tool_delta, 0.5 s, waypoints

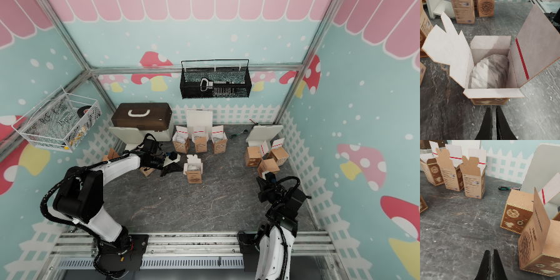R 235 668 299, -34 31 89, 92 -8 38, 2. L -157 690 367, 86 51 -1, 1 -3 -100, 3. Camera 795, 0 77 63, 100 0 0

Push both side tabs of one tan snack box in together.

R530394551546496488499 L500499500500500501499
